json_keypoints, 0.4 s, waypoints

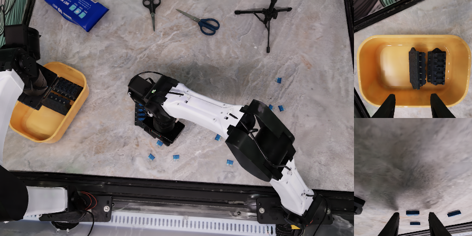R 200 65 20, -24 12 -96, -55 -83 3, 37. L 295 387 140, 15 31 -94, 90 -43 0, 46. Camera -2 -5 845, 31 3 -95, 1 -100 -3
{"right": {"points": [228.6, 50.0, 135.6, 215.8, 88.6, 19.1, 184.0, 41.0, 20.9]}, "left": {"points": [277.3, 349.8, 252.4, 324.7, 372.4, 139.6, 265.4, 401.0, 139.6]}}

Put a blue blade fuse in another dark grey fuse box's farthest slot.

{"right": {"points": [228.1, 49.5, 139.1, 215.7, 89.2, 23.1, 184.6, 42.3, 24.0]}, "left": {"points": [277.5, 349.5, 252.1, 325.3, 372.0, 139.4, 265.9, 400.8, 139.3]}}
